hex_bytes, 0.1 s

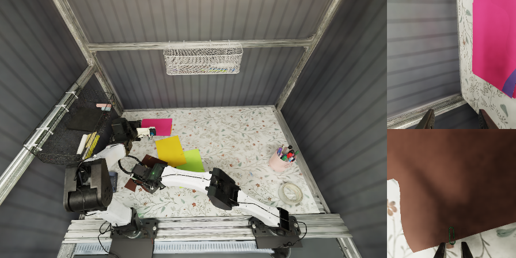R -224 791 277, -27 93 26, 65 -2 76, 17. L -318 657 549, 9 46 89, -5 89 -45, 46. Camera 821, -2 79 62, 100 3 0

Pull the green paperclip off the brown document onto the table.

7E980181E8037F17F3D2780080080080080080082E
